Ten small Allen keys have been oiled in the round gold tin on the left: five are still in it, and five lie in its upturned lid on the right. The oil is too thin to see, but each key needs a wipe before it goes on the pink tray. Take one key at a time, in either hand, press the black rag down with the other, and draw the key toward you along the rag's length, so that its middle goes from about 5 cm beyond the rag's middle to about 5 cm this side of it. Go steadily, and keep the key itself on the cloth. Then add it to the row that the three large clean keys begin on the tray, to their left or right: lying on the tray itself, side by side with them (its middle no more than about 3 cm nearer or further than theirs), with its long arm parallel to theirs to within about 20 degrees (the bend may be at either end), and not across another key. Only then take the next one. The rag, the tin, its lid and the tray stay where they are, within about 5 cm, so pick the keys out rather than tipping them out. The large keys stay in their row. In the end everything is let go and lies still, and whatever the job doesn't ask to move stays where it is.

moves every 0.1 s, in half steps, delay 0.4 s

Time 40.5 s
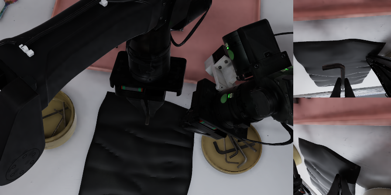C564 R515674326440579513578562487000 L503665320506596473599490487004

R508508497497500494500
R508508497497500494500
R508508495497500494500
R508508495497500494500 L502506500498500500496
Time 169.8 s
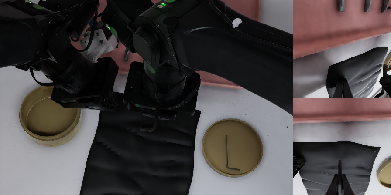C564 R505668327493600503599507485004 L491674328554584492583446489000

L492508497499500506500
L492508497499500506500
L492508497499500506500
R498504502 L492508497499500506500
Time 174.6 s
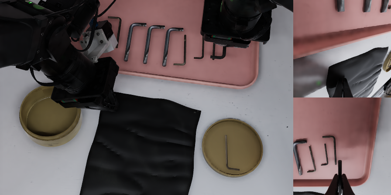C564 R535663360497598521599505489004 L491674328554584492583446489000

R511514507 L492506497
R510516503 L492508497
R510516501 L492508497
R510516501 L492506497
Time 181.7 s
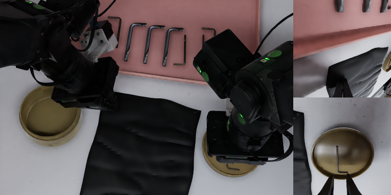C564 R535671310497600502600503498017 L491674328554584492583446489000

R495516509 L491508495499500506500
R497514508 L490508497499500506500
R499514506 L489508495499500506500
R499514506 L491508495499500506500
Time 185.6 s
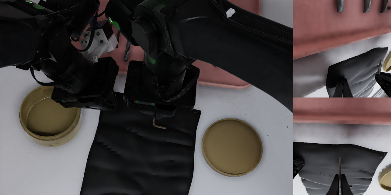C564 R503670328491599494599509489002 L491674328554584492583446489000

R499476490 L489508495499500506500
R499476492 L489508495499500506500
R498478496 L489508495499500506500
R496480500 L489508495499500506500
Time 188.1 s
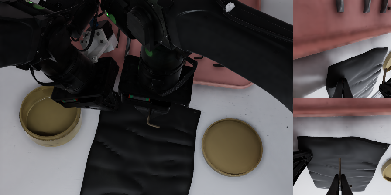C564 R502667326489599491598510485002 L491674328554584492583446489000

R505550487492500497499 L489508495499500506500
R503538472494500497499 L489508495499500506500
R500532458494498497499 L489508495499500506500
R497524446 L489508495499500506500
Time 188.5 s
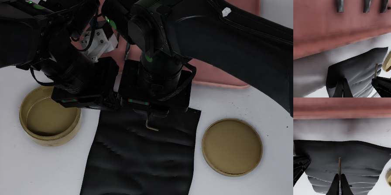C564 R502671326488599491598511485002 L491674328554584492583446489000

R496516434494500499499 L489508495
R497516424490500497499 L489506495
R499518424490500497499 L491506495
R501520426489502495499 L491506495
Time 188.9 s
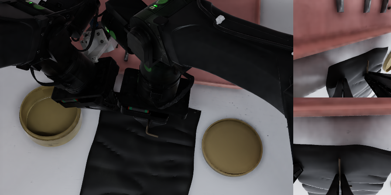C564 R502675325488599492598510485002 L491674328554584492583446489000

R503518425489502495499 L491506495
R503518425487502495499 L491506495
R505518425487502495499 L489506495
R505518425487502495499 L489506495
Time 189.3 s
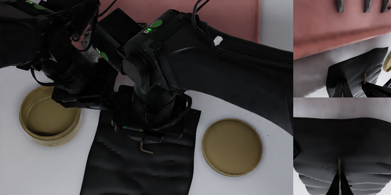C564 R499674317487599493598512486002 L491674328553584492583446489000

R507518425487502495499 L491506495
R507518423487502495499 L491506495
R507518425487502493499 L491506495
R508514435487502493499 L489506495
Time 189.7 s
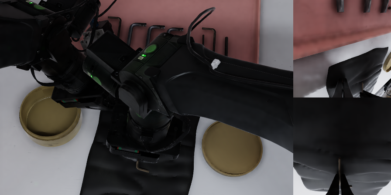C564 R498674310487599494598512486002 L491674328553584492583446489000

R511512447487502493499 L489506495
R514486462489502495499 L491506495
R517460470489502495499 L491506495
R533444489491502495499 L489506495
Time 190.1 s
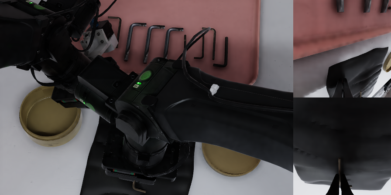C564 R496674301487599493598512487002 L491674328553584492583446489000

R541432512496502496499 L491506495
R564448556502500496499 L491506495
R585470588503498494499 L491506495
R606490622507494491499 L489506495
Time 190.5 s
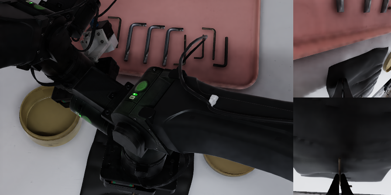C564 R497672297489599490599510486002 L491674328553584492583446489000

R614498642511490489499 L489506495
R614502656513486487499 L489506495
R614512662511482485499 L489506495
R613520654508480483499 L491506495
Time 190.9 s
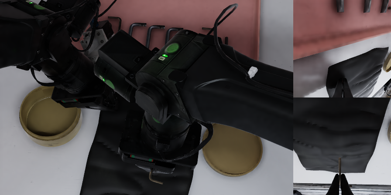C564 R505664306487599491598511482002 L491674328553584492583446489000

R613520648506480483499 L491506495
R600518623505482485499 L491506495
R587516606505482487499 L491506495
R562522564499484488499 L489506495
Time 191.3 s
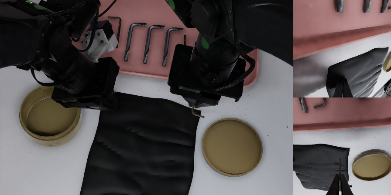C564 R522662333489599500598511481002 L491674328553584492583446489000

R542524536497486490499 L489506495
R527534513493488491499 L491506495
R523538506493492493499 L491506495
R523540506493494495499 L489506495
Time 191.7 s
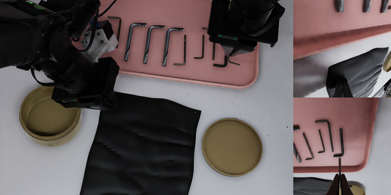C564 R537662355493600506598508484002 L491674328553584492583446489000

R521540508495496494499 L489506495
R521536508496498496499 L491506495
R517536504496498496499 L491506495
R514534503495498494499 L489506495
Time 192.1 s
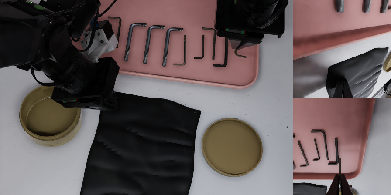C564 R539663358495600506599506489002 L491674328553584492583446489000

R512534501495498494499 L489506495
R514534499493498495499 L491506495
R514534499493498495499 L491506495
R512530497494498497499 L489506495
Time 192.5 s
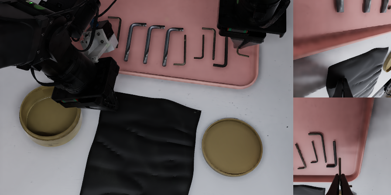C564 R540664359495600506599506489002 L491674328553584492583446489000

R510520497 L489506495
R506506499 L489506495
L491506495
L491506495
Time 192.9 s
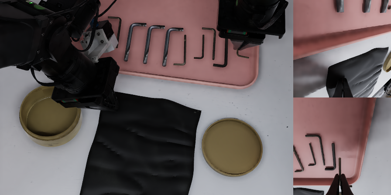C564 R541667359496600505599505490002 L491674328553584492583446489000

L491506495
L489506495
L489506495
L489506495
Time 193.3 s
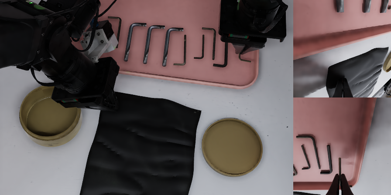C564 R542669359496600504599504491002 L491674328553584492583446489000

L489506495
L491506495
L491506495
L489506495
R500504500 L489490495
R500510502 L489474495
R500522504 L491440495
R501530508 L492406497
R501534506 L487380495500498504500
R501534506 L489358495
R498526504 L458364484515494505500
R498518504 L423382473522490516500
R498512504 L375406454529482533500
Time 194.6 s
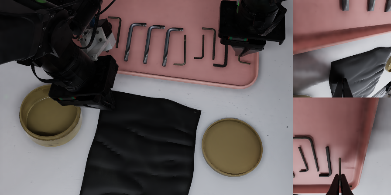C564 R542671359496600504599504490002 L489672327547588491587452490000

R500510504 L338430447532474545500
R500510502498500500514 L331442452533470549500
R500510500498500498509 L339446459533470549500
R500504500498500500506 L385452479526476536500
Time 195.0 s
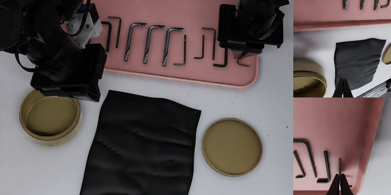C564 R542673359496600504599504490002 L478660324536593499593464489000

R500492502 L422460485518482522500
R498470502 L461466496513488509500
R498450504 L484468498510492499500
R501428492502500500500 L496466498509494493500
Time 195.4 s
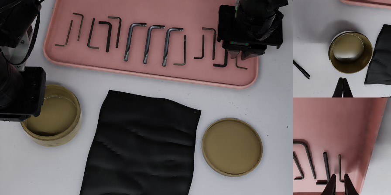C564 R542674359496600504599504490011 L455657317510599513599490497000

R504416478504498500500 L502464498509496489500
R509416431506496499500 L506466497509496487500
R514404396514494499500 L508466497507496487500
R518410358520490500500 L508470497507498487500
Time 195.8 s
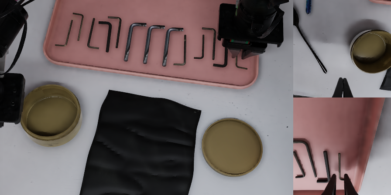C564 R542672359497600503599504490011 L447657316498599517600502501000

R512420352528488501500 L508482497503498490500
R510438350532488503500 L508490501501500492500
R510450354532488503500 L506496501
R508458375530492503500 L504498504
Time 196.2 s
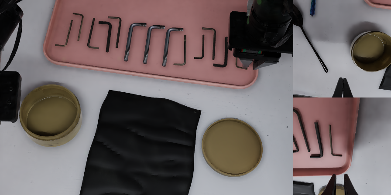C564 R545665346498600501600502491011 L447654316499598520600501503000

R508462393526494503500 L502496504
R505472431520500502500 L500496504
R506482457512502501500 L500496504
R504488483508506499500 L500496504
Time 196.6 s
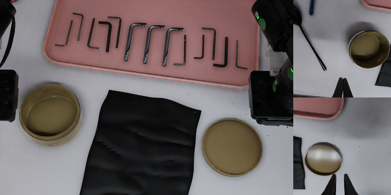C564 R548656318497599511600503501011 L448653315502598520600497503000

R505492491504506500500 L500498504
R504492496504504500500 L500498504
R504490496
R502490496
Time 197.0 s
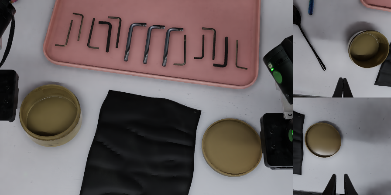C564 R548652306495598520600504505010 L448653315503598520600496503000

R502490498504504502500
R502492498
R502494498
hold
hold
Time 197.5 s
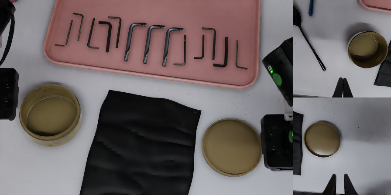C564 R548652306496598520600503504010 L448652316503598521600496503000

hold
hold
hold
R498500500500498500540 L500500500500500502540
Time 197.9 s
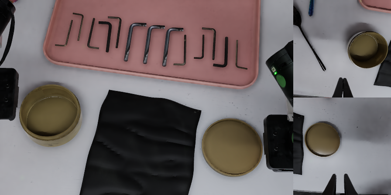C564 R549651306496598522600504503010 L448652316503598521600496503000

R498500500500498500540 L500500500500500502540
R500500500500500500532 L500500500500500502540
R500500502500500500511 L500500500500500500521
R500500500500500500506 L500502500498500500514
